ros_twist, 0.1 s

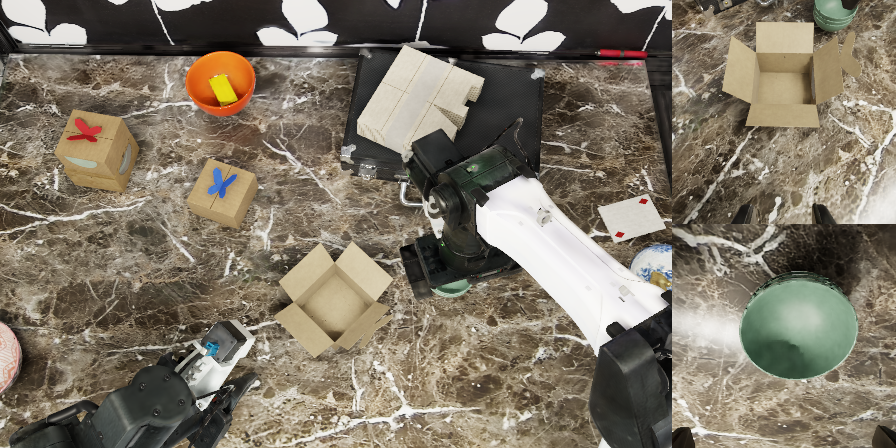R 286 -143 103, -7 -4 -100, 27 -96 2, 91. L 155 128 158, 55 -52 -65, -69 -72 0, 30. Camera -1 -3 939, 40 2 -92, 1 -100 -2

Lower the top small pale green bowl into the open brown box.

right_twist: {linear: {x: 0.000, y: -0.024, z: -0.021}, angular: {x: 0.02, y: 0.00, z: 0.12}}
right_gripper: {position: 0.091}
left_twist: {linear: {x: 0.000, y: 0.000, z: 0.000}, angular: {x: 0.00, y: 0.00, z: 0.00}}
left_gripper: {position: 0.030}
